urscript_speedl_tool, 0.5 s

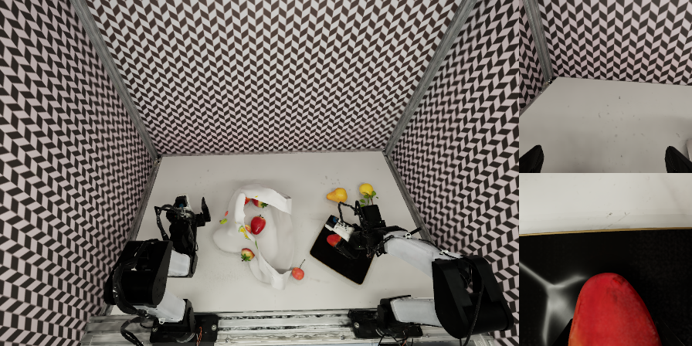R 278 857 368, -35 88 31, 59 -4 80, 52. L -265 747 476, -14 10 99, 99 -1 14, 92. Camera 889, -1 77 63, 100 2 0

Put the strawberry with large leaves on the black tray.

speedl(in_tool([-0.008, 0.003, 0.016, 0.01, 0.00, 0.01]), a=5) # right
rq_move(73) # right
speedl(in_tool([0.000, 0.000, 0.000, 0.00, 0.00, 0.00]), a=5) # left
rq_move(0) # left
